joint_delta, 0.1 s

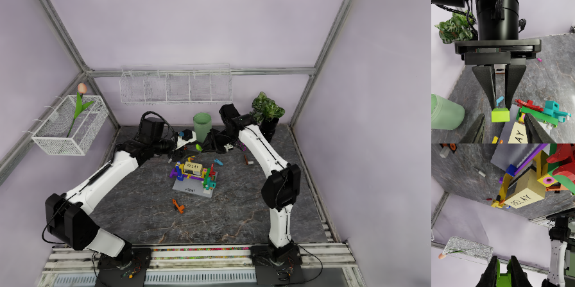R joints 24 113 116 -68 -44 105, 364 -14 252, 0 76 -65, -95 -21 -25, 18. L joints -26 89 81 -28 39 42, 342 21 288, 28 -85 -45, -95 -17 -26, 42. Camera -117 -55 878, 63 -1 -77, -2 -100 0

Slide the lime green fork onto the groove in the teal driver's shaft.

R500500500499501500482 L491507496528480482501
